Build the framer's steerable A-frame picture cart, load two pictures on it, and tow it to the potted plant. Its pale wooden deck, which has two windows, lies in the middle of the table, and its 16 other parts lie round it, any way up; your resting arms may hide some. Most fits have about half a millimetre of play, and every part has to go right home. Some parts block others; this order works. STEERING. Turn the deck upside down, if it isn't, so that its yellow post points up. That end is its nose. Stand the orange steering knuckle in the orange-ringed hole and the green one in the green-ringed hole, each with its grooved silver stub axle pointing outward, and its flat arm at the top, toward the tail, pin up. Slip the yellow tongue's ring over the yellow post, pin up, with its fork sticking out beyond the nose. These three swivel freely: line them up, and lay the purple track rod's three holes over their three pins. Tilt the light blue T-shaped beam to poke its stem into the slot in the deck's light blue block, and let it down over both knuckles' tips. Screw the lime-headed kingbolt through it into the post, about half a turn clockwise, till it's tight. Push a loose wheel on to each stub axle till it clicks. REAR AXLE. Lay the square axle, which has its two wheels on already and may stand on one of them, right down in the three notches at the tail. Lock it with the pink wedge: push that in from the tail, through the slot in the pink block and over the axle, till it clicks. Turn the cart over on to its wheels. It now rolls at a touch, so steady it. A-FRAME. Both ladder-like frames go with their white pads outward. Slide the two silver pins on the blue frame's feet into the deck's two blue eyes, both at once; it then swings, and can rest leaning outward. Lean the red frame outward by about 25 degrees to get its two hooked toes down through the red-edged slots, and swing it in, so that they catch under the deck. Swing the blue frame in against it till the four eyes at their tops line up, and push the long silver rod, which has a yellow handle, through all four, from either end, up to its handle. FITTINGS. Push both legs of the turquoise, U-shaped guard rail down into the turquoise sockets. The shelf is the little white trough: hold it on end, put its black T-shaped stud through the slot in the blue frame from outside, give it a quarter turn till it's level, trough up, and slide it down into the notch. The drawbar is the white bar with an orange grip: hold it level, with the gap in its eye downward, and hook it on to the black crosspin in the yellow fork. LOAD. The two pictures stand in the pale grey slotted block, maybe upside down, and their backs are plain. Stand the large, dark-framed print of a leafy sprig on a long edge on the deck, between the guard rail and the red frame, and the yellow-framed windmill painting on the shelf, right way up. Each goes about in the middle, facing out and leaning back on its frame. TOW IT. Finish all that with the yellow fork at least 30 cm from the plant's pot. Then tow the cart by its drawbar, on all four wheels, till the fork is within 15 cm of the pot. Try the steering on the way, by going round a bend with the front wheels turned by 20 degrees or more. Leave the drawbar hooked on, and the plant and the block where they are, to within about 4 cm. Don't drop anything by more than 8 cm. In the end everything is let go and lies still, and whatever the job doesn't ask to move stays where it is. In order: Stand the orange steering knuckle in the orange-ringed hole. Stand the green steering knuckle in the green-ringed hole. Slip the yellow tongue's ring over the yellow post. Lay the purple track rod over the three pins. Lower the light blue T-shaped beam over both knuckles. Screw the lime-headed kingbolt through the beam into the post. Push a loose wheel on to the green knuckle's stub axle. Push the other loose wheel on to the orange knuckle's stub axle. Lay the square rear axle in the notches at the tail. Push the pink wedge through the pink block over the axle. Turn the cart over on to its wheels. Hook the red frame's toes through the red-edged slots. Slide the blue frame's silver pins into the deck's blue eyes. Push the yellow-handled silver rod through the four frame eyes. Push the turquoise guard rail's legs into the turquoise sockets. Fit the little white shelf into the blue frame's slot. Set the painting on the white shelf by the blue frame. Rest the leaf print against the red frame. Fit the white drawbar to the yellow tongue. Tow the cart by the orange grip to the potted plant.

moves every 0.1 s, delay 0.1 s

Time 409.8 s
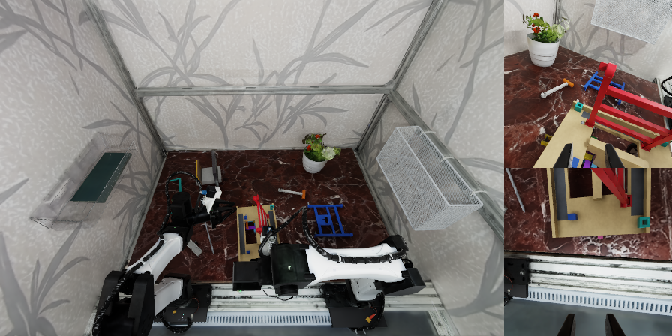C550 R510668294490596524599511499023 L477673346591520538542471414024

R569522533488496486508 L459510489460474514500
R563523536488495487506 L456511486458473515500
R560524538488494488500 L455512482457472515500
R557527540488493491505 L455513478457472515500
R555529540489492494500 L455512475457472514500
